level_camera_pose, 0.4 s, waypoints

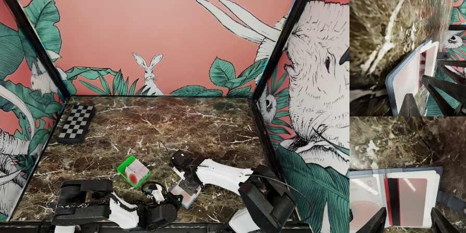R 84 848 324, 7 97 22, 63 -21 75, 61. L 31 863 263, 59 52 62, 35 -85 39, 0. Camera 881, 1 77 63, 100 -1 0
R521712331507597522563479575061 L508716316559552562535415539000

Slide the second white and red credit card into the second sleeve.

R520712330504598521563481576060 L507717315558554561538416539000
